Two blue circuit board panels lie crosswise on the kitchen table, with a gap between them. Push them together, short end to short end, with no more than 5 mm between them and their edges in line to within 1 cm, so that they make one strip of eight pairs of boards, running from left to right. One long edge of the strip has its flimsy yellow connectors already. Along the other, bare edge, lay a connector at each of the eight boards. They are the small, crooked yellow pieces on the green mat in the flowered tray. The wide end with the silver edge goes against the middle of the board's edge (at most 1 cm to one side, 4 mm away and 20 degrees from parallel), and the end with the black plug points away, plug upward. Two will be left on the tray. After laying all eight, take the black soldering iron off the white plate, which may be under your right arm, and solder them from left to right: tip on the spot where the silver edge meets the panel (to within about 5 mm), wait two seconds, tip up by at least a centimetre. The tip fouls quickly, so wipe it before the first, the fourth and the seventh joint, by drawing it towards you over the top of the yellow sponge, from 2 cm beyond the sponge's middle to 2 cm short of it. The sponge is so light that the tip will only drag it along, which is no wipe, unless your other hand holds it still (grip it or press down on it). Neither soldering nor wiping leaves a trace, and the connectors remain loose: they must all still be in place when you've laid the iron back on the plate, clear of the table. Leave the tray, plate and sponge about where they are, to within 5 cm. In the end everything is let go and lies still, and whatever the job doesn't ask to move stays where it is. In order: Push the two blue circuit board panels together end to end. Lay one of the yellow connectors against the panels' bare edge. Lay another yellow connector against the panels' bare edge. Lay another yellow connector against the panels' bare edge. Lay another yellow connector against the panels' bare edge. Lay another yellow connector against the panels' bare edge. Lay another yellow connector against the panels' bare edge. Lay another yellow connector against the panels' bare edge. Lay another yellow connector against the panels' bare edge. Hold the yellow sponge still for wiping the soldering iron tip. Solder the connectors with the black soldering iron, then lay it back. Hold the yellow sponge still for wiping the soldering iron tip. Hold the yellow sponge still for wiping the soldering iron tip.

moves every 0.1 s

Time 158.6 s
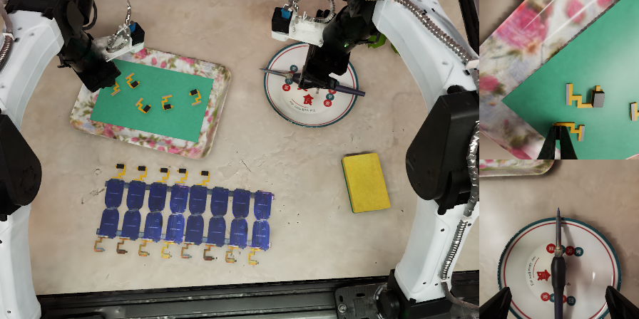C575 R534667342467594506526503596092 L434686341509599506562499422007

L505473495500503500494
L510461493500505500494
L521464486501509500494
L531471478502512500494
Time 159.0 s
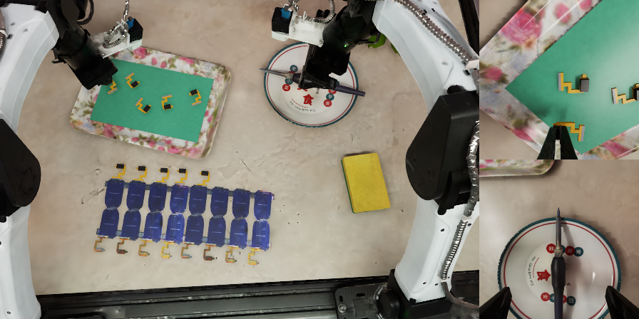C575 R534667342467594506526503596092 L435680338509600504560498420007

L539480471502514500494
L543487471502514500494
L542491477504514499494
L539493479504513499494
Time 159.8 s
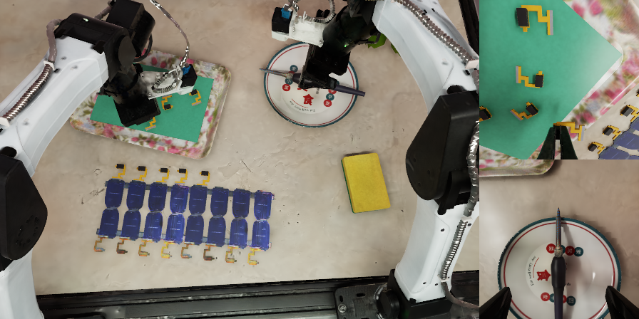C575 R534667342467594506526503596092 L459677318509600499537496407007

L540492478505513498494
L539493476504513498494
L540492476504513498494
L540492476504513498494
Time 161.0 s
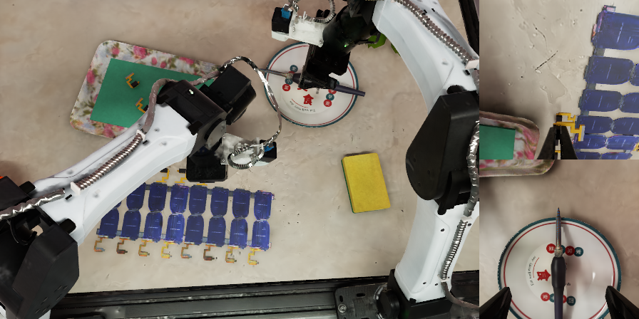C575 R534667342467594506526503596092 L491678293509600497500497400007

L516502494503505498494
L511506497503505498494
L509510498502505498494
L508510498502505498494
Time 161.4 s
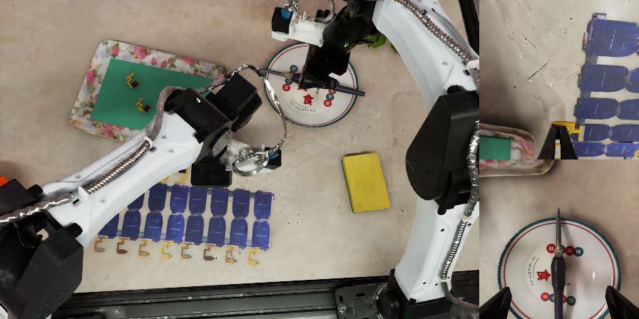C575 R534667342467594506526503596092 L492679292510599497498497400007

L509509500502504498494
L508510499502503499494
L508509499501503499494
L507510498
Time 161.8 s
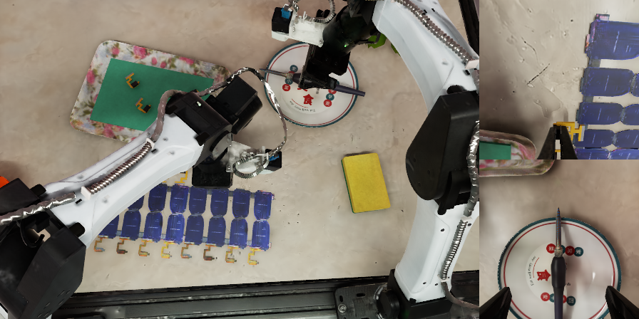C575 R534667342467594506526503596092 L493681292511599499496499400007

L506510498
L505511498
L505511498
L505510498
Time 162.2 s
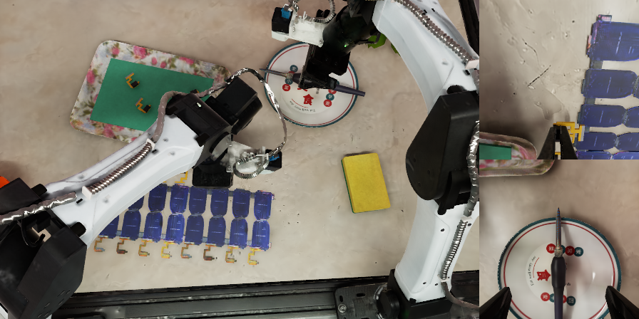C575 R534667342467594506526503596092 L493682292511599499496500400007

L505509498
L505509497
L504509497
L504509497
L504509497
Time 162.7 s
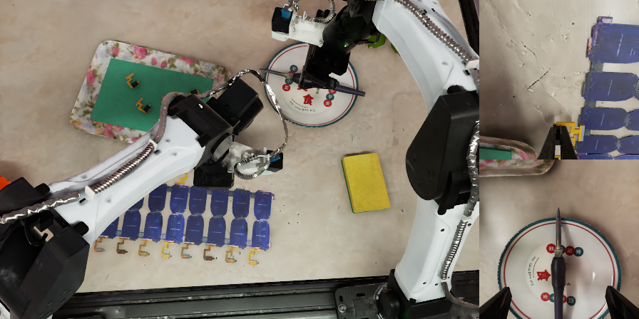C575 R534667342467594506526503596092 L494683292511599499495500400007

L503506497
L501503499
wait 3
L502500502501499499494
L504501504
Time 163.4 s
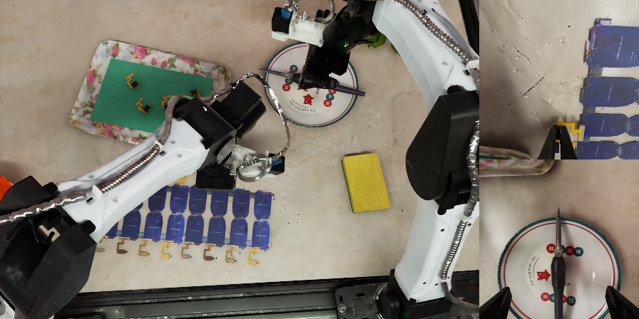C575 R534667342467594506526503596092 L495684292511599499494499400007

L504501504
L503502503
L503503502
L503502502
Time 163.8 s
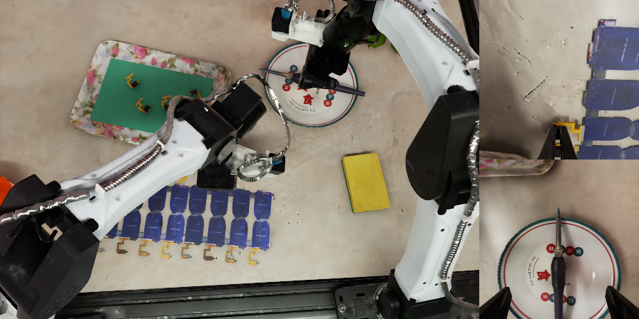C575 R534667342467594506526503596092 L495685292512599499494500400007

L502503501500500500494
L501504500
L500504499
L500502500
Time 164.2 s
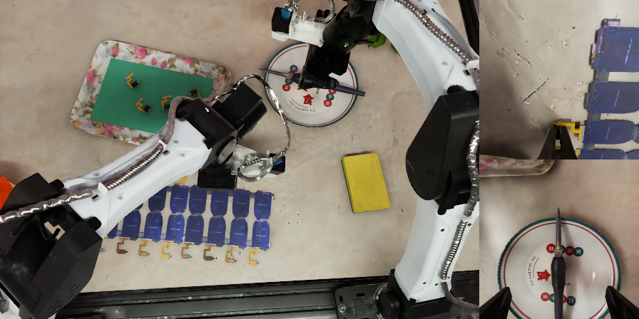C575 R534667342467594506526503596092 L495686292511599499494499400007

hold
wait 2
L500501500500499500515
L500500500500499500515
L500500500500499500512
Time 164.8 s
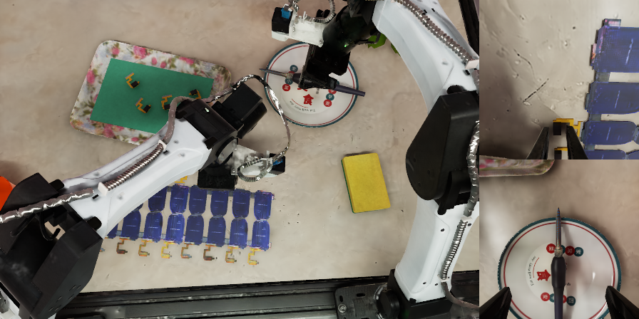C575 R534667342467594506526503596092 L495686292512599499494500400020

hold
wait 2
L500493500
L500486500
L500474500
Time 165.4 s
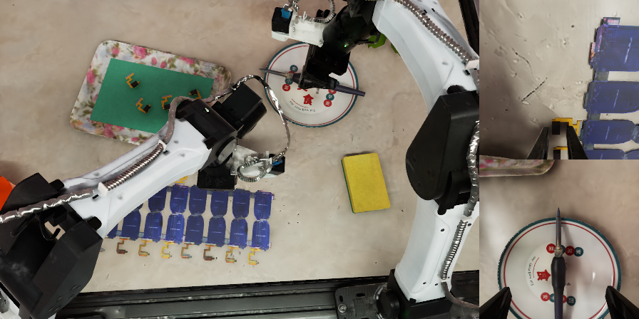C575 R534667342467594506526503596092 L495686292511599498494499400021

L501462501
L502465502
L501473501
L494477512501496499505
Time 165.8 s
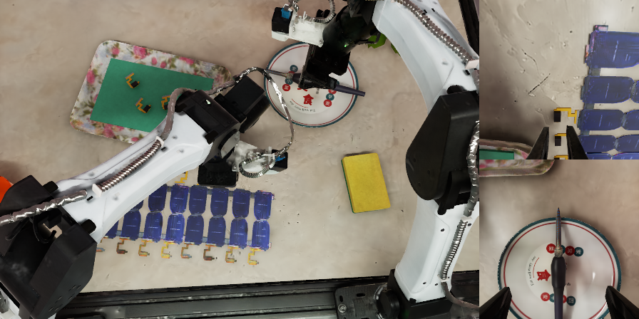C575 R534667342467594506526503596092 L496681293510599497494498400021

L489475526502492498505
L487477539503488497500
L481485547502485497500
L479495543500485499500
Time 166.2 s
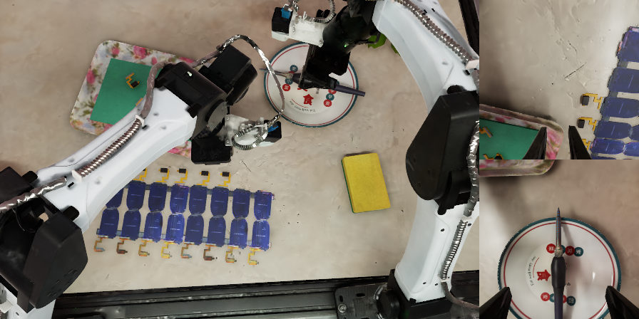C575 R534667342467594506526503596092 L493675302514599502503502400025

L479500539498486499500
L481498538499487499500
L482495539499487498500
L482494541500486497500
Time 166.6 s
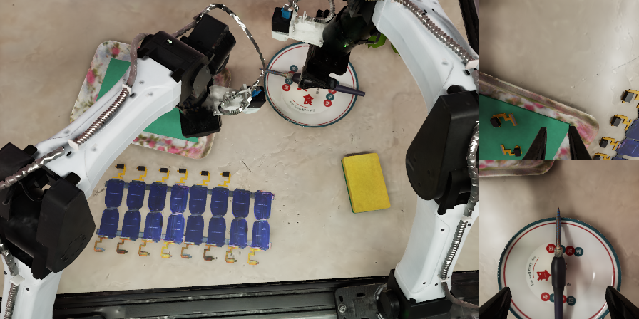C575 R534667342467594506526503596092 L487677315514599503516501401025

L481495541499486497500
L480496539499486498500
L481501536499487498500
L482505529498488498500
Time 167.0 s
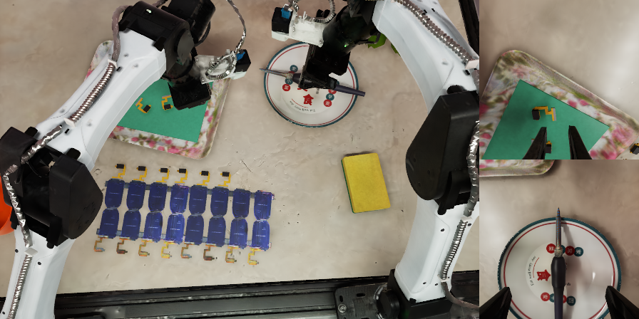C575 R534667342467594506526503596092 L481677330517598507531502405025

L485506522498489499500
L489504515498492499500
L493505508498494499500
L495506504499496499500
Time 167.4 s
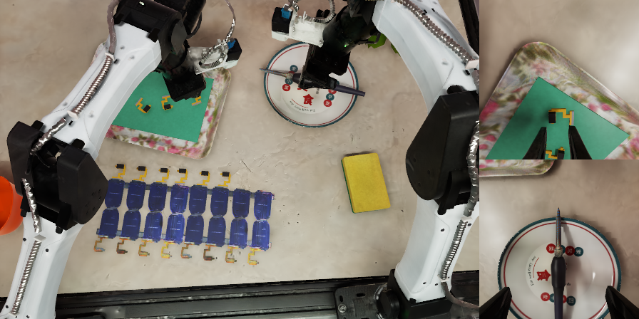C575 R534667342467594506526503596092 L479680335518598507538500407025

L495508503500496499500
L495509504500497499500
L496506506501497499500
L498499509503498498500
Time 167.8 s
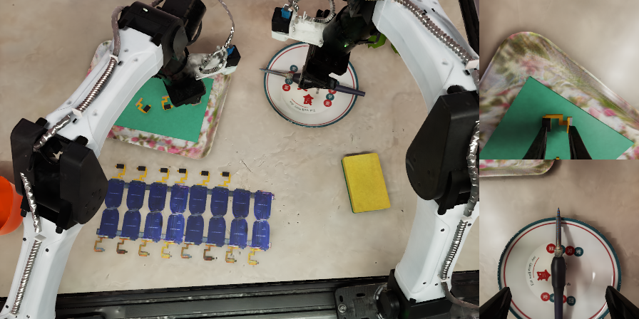C575 R534667342467594506526503596092 L479684334517598504539498408025

L497501508503498499500
L496502506
L496503505
L496503505
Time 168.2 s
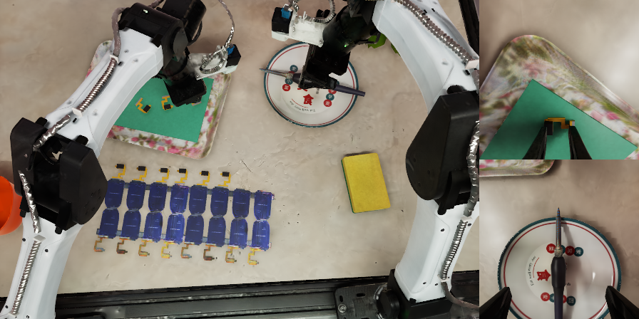C575 R534667342467594506526503596092 L479685334517598505539498408025

L496504505
L496504505
L496504505
L496504505
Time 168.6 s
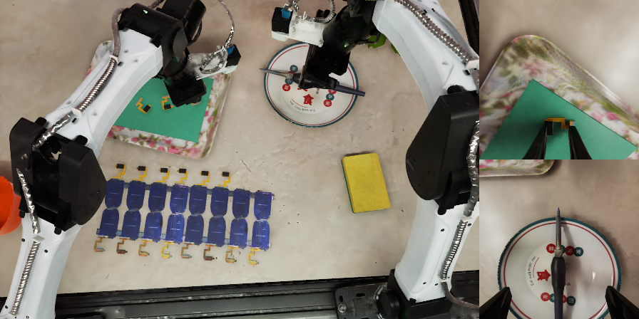C575 R534667342467594506526503596092 L479685334518598506539498408025

L496504505
L495504505
L496504505
L496504505
L496504505
L498492502
L500481500
L499482502
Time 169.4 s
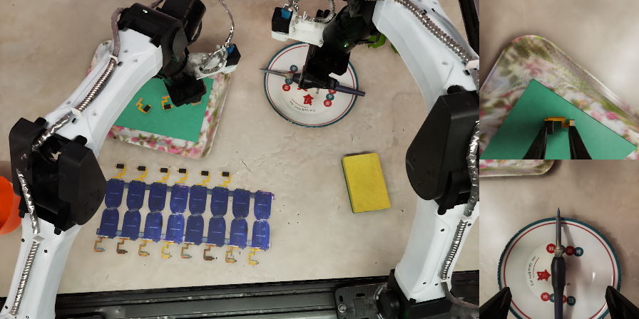C575 R534667342467594506526503596092 L479684334518598506540498408025

L498483505
L495489507501500500500
L495495506
L494500504
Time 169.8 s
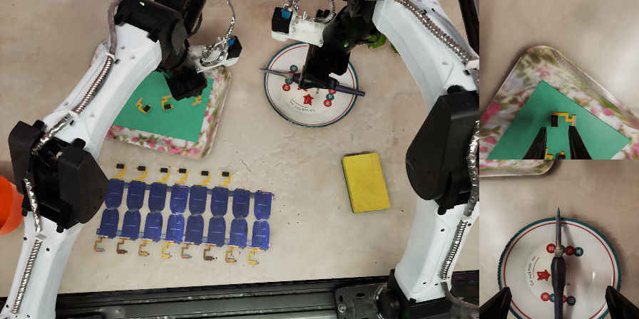C575 R534667342467594506526503596092 L480681336518598508540500408025

L493501502
L493499502
L494497503
L495497504
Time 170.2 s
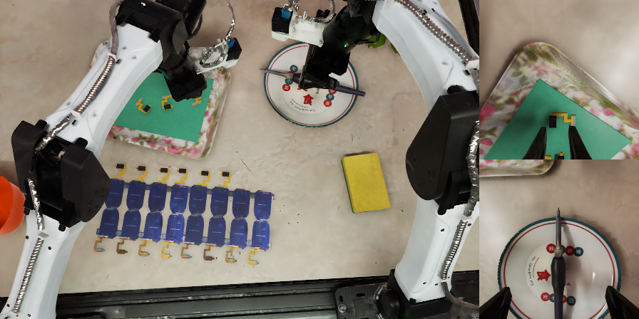C575 R534667342467594506526503596092 L479681335518598506540498408025

L495497504
L495497504
L497498502
hold
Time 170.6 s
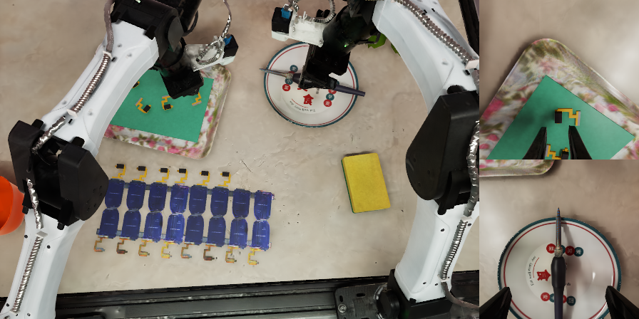C575 R534667342467594506526503596092 L478680336518598507540499408025

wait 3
L501504500
L501507500
L501509500
L501512499
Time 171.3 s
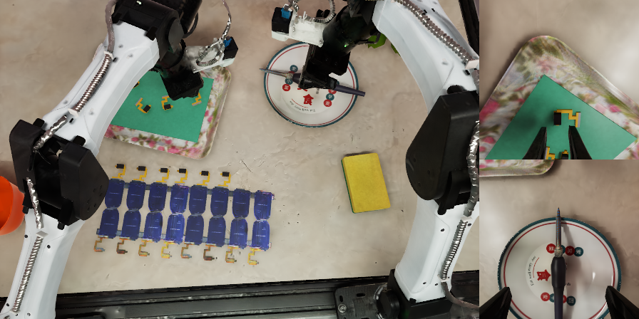C575 R534667342467594506526503596092 L478682336518598506540498408025

L501509500
L501508501
L502507501
L501505501
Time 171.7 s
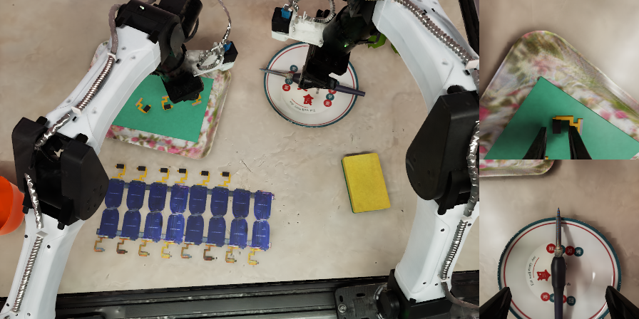C575 R534667342467594506526503596092 L477685336517598505540498408025

L501503501
L502499502
L502498502
L502498502
L502498502
L502498502
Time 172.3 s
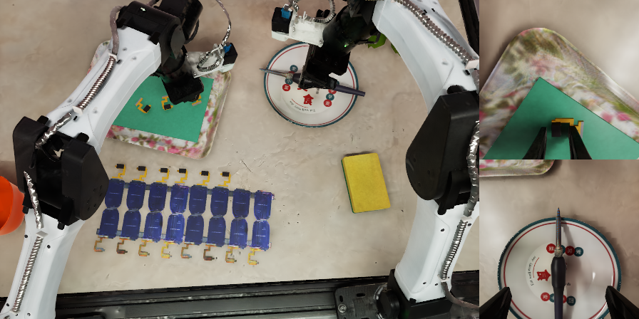C575 R534667342467594506526503596092 L477686336517598505540498408025

L502498502
L502498502
L501498502502501499475
L501498502502500499475
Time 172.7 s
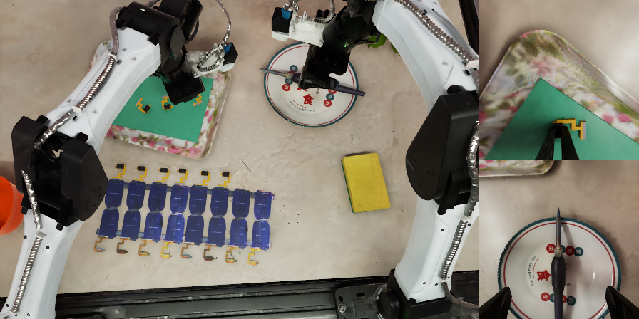C575 R534667342467594506526503596092 L478686336518598506540498408008

L500498501501500500491
L500498500500500500494
L500498500500500500494
L500498500500500500494
L500492500
L500485500
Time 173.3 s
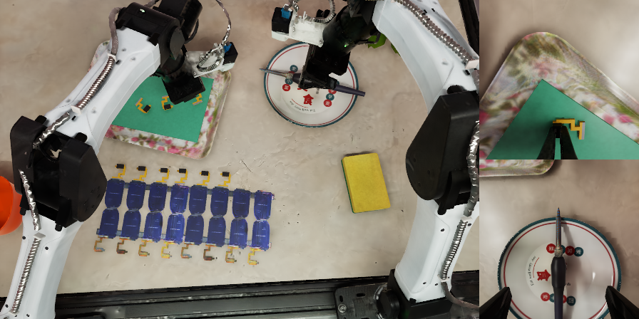C575 R534667342467594506526503596092 L478686336518598507540499408007

L502474495500502500494
L504468487499505501494
L509477471497508502494
L515481460497510502494
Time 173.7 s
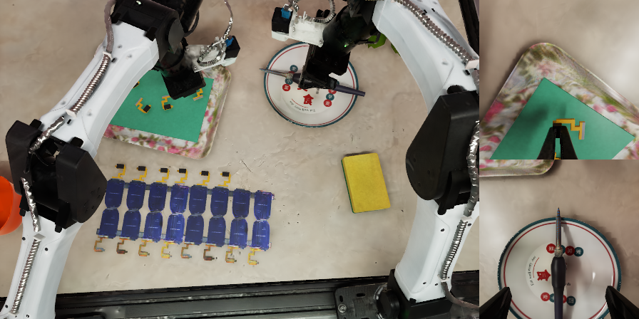C575 R534667342467594506526503596092 L479680336519598508538500407007

L519484456498511501494
L523483460501511499494
L523485465503511498494
L521488467503510498494
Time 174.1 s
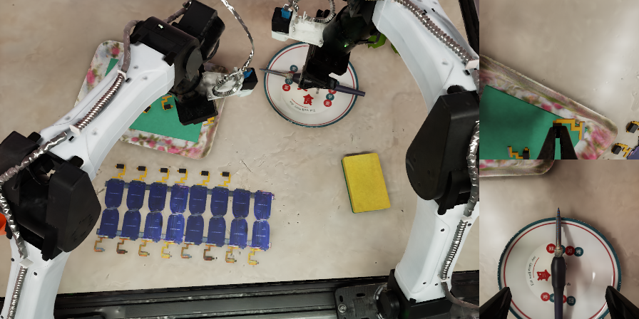C575 R534667342467594506526503596092 L486678320517599502525497403007

L522489465502510498494
L524489464502510498494
L523489465502510498494
L522489464502510498494
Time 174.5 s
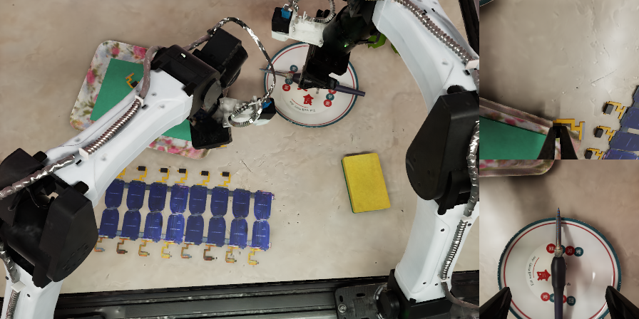C575 R534667342467594506526503596092 L493678308517599500514498401007

L522490463502510498494
L520490464501510498494
L519494466501510498494
L516497470501508498494
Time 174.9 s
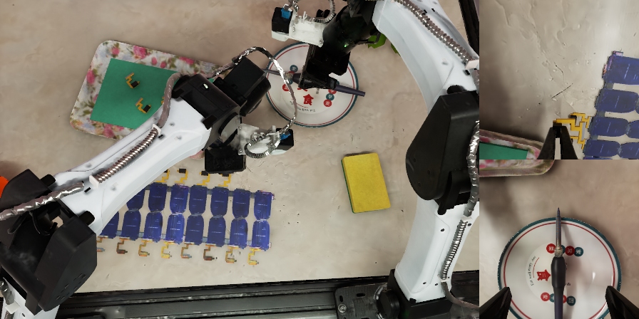C575 R534667342467594506526503596092 L500678297517598499503499400007

L513499474500507498494
L509497483500505498494
L506500490500504498494
L503502494500503498494
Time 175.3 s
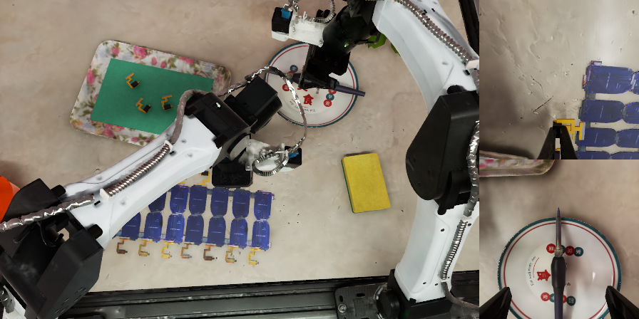C575 R534667342467594506526503596092 L503680292518598498497499400007

L501505494500504498494
L501504494500503498494
L501504495500503498494
L502503496
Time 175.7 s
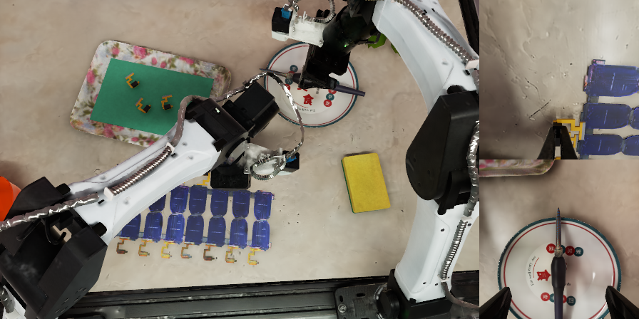C575 R534667342467594506526503596092 L502683292518598499495500400007

L502501496
L502501495
L501502494
L501503494
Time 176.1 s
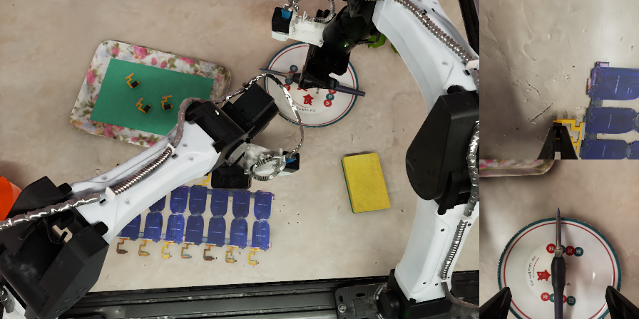C575 R534667342467594506526503596092 L503684293519598500495501400007

L500502494
L500501494
L500501493
L499501493
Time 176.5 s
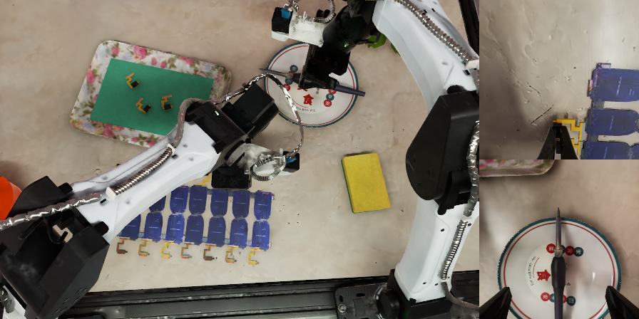C575 R534667342467594506526503596092 L503685293520598500495501400007

L499501493
L499500493
L500499495
L500499497
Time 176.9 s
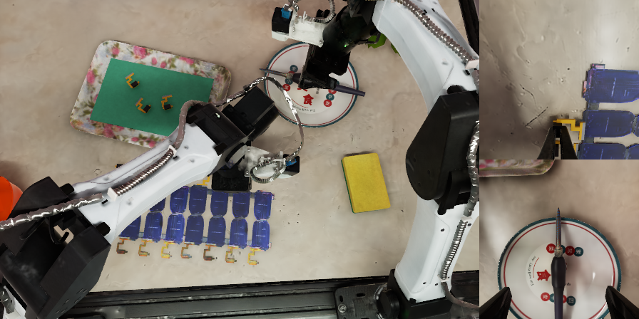C575 R534667342467594506526503596092 L503685291520598499494500400007

L500498499
L499498500
L499498500
hold
hold
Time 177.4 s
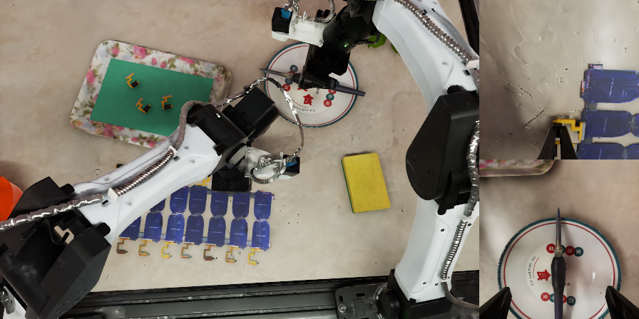C575 R534667342467594506526503596092 L503685291520598498494499400007

hold
hold
hold
L500498501
L500498501
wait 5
L503501502
L505501504
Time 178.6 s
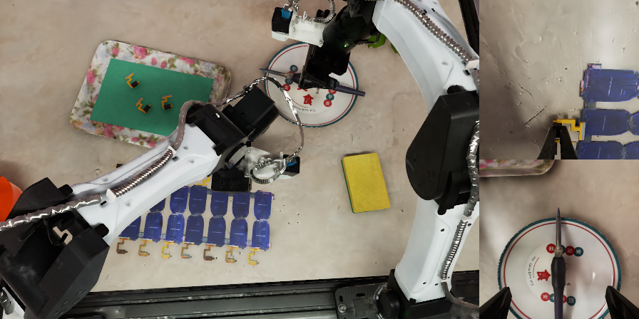C575 R534667342467594506526503596092 L503685291520598498494499400007

L505500504
L505503504
L503507503
L502509501
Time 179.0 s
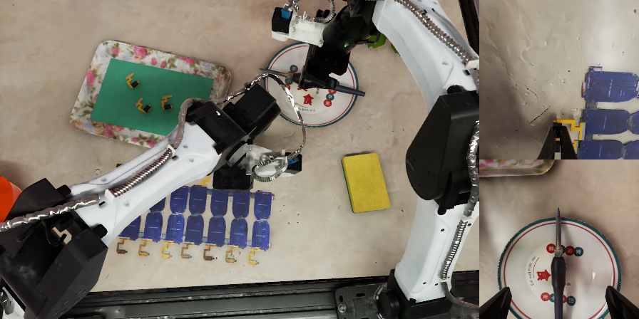C575 R534667342467594506526503596092 L504683292521598499494500400007

L502509501
L502509501
L502509501
L502509501
L502509501
L501508501
L501506501
L501503501
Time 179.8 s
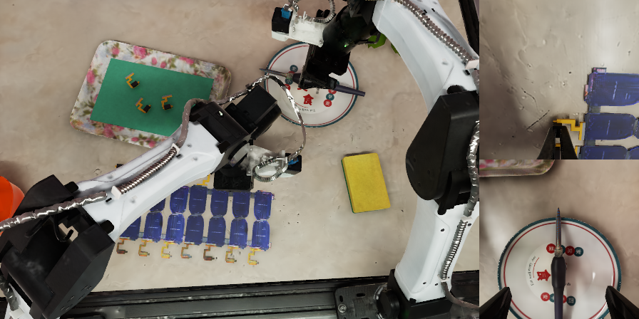C575 R534667342467594506526503596092 L504686292520598498494499400008

hold
hold
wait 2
L500500500500500500515
L499500500500500500515
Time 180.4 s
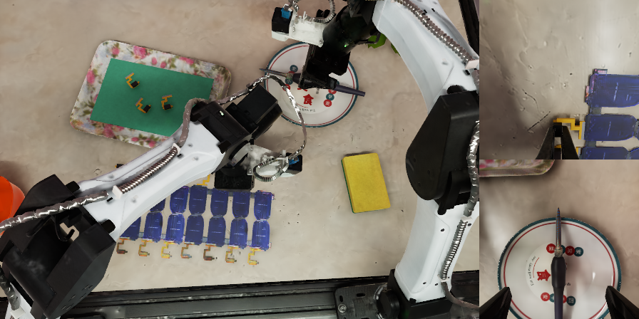C575 R534667342467594506526503596092 L504686292520598498494499400015

L499500500500500500512
hold
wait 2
L499493500
L499486500
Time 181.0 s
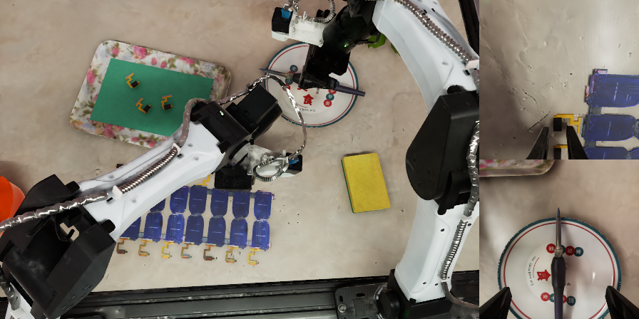C575 R534667342467594506526503596092 L505685292520598498494499400021

L500474500
L500464500
L498470499
L497478497
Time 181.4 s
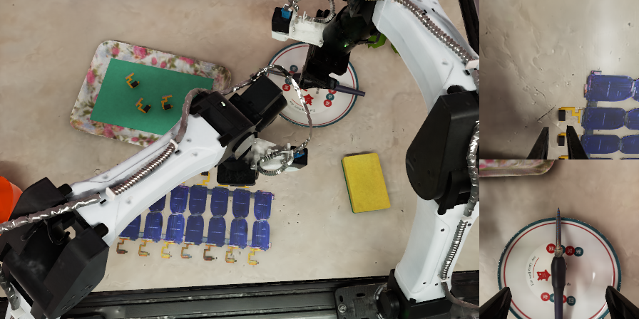C575 R534667342467594506526503596092 L506680293520598498494499400021

L482485504500503502511
L472486514502506503511
L475485515502506502506
L468485522503507502500
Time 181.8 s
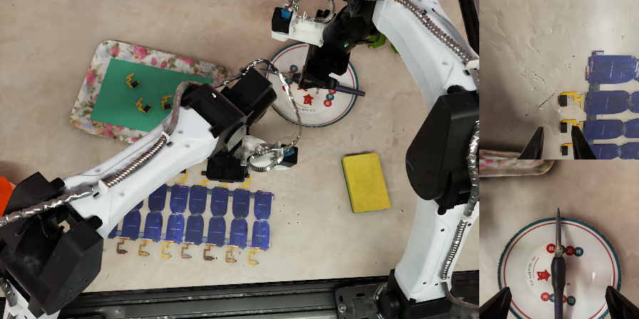C575 R534667342467594506526503596092 L500680295517599496490498401031

L466485524504510502500
L461486526504512503500
L458487527504513504500
L458487528504513504500
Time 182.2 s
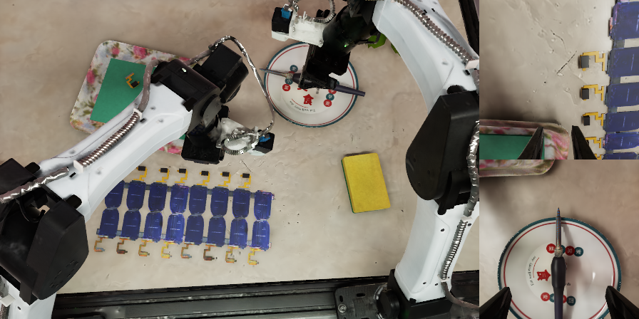C575 R534667342467594506526503596092 L489678303514599498482500402031

L457490526503514505500
L469493516502511505500
L468497515501511505500
L466500515500512506500
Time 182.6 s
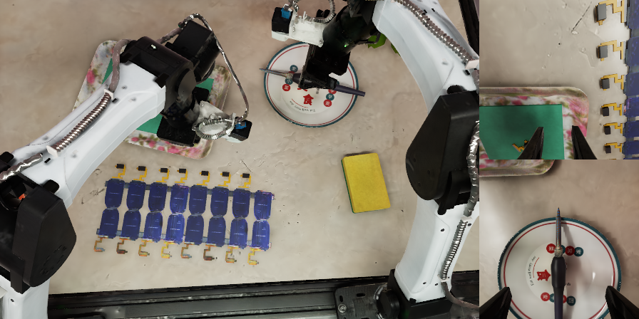C575 R534667342467594506526503596092 L480675310512599500472504404031

L460501520500513506500
L466502516499509506500
L465502515499510506500
L465502515498512506500
